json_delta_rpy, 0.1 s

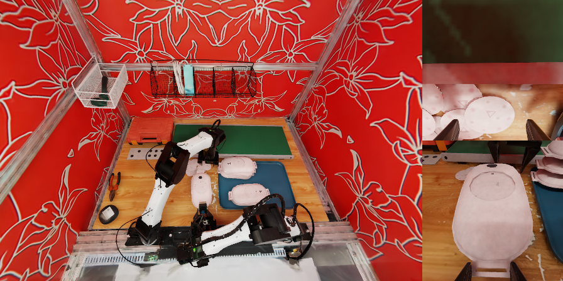R 86 75 60, 90 7 -43, 7 -100 -2, 37. L 351 48 26, 1 6 -100, -8 -99 -6, 65. Camera -150 61 856, 63 -4 -78, -3 -100 2

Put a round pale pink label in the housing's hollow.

{"right": {"position": {"x": -0.4, "y": 0.0, "z": 0.0}, "grip": 0.27}, "left": {"position": {"x": -0.5, "y": 0.2, "z": -1.6}, "rotation": {"roll": 0.3, "pitch": 0.2, "yaw": 0.0}}}
